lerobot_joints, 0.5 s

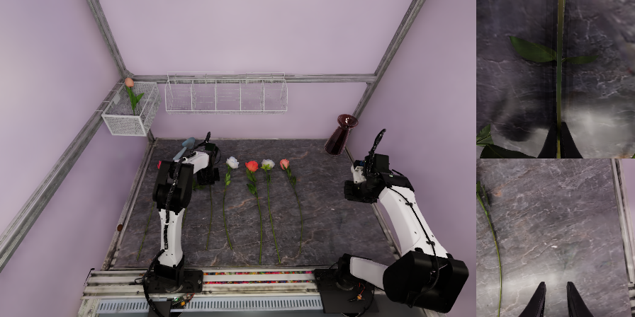R joints -13 66 58 -58 0 -3, 260 -362 173, 40 -8 -91, -18 -98 1, 24. L joints -14 122 87 -46 -4 -23, 425 213 15, 15 3 -99, 17 -98 0, 3. Camera -154 86 866, 66 -2 -75, -1 -100 1
{"right_j1.pos": -12.5, "right_j2.pos": 65.9, "right_j3.pos": 58.4, "right_j4.pos": -57.8, "right_j5.pos": 0.1, "right_j6.pos": -3.0, "right_grip.pos": 26, "left_j1.pos": -14.0, "left_j2.pos": 122.4, "left_j3.pos": 86.8, "left_j4.pos": -45.6, "left_j5.pos": -4.0, "left_j6.pos": -23.4, "left_grip.pos": 3}

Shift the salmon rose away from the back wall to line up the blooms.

{"right_j1.pos": -12.5, "right_j2.pos": 65.9, "right_j3.pos": 58.4, "right_j4.pos": -57.8, "right_j5.pos": 0.1, "right_j6.pos": -3.0, "right_grip.pos": 26, "left_j1.pos": -13.9, "left_j2.pos": 120.1, "left_j3.pos": 92.8, "left_j4.pos": -54.6, "left_j5.pos": -3.9, "left_j6.pos": -23.4, "left_grip.pos": 0}
